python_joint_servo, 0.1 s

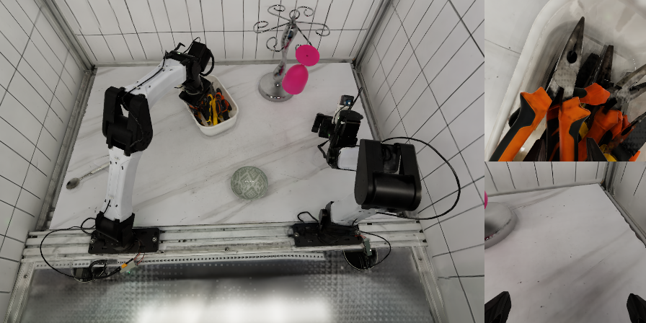R joints -10 84 22 37 2 4, 372 -371 97, 89 -18 -42, -22 -98 -4, 94. L joints -26 134 119 -58 -6 -79, 482 93 79, 30 -3 -95, 77 -59 26, 31. Camera -183 -34 845, 47 -2 -88, -4 -100 1
right.servo_j([-0.174, 1.462, 0.380, 0.640, 0.033, 0.066])
right.gripper.move(0.094)
left.servo_j([-0.452, 2.342, 2.071, -1.013, -0.106, -1.382])
left.gripper.move(0.031)

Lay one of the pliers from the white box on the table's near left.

left.servo_j([-0.444, 2.346, 2.085, -1.019, -0.103, -1.372])
left.gripper.move(0.000)
